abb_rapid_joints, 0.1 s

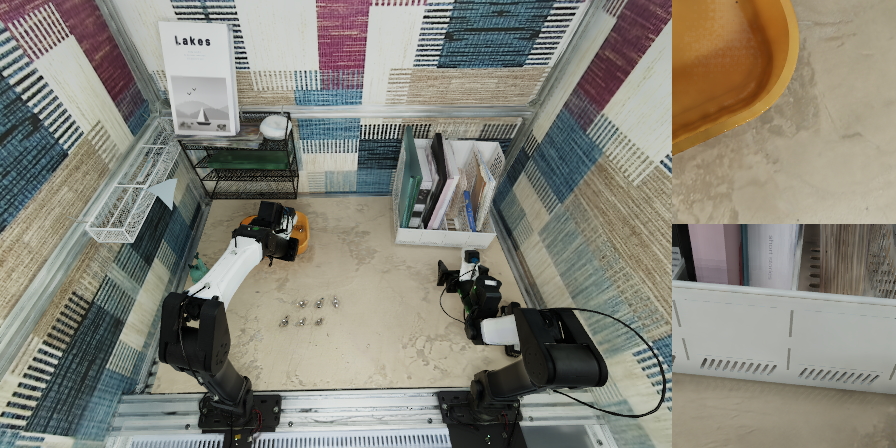R joints -2 86 13 60 -1 -3, 368 -316 98, 97 -2 -26, -1 -100 4, 89. L joints -13 94 76 -41 7 3, 399 194 140, 43 -23 -87, -31 -95 10, 18. Camera -104 64 904, 62 -1 -79, -2 -100 0
T_ROB_R: MoveAbsJ [-2.4,86.4,13.3,59.6,-1.4,-2.5], vmax, fine, tool0;
T_ROB_R: g_MoveTo 89.2;
T_ROB_L: MoveAbsJ [-12.6,94.4,75.6,-41.3,7.5,2.6], vmax, fine, tool0;
T_ROB_L: g_MoveTo 18.3;

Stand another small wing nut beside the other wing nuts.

T_ROB_L: MoveAbsJ [-11.7,103.8,85.0,-39.4,6.8,-2.4], vmax, fine, tool0;
T_ROB_L: g_MoveTo 18.0;
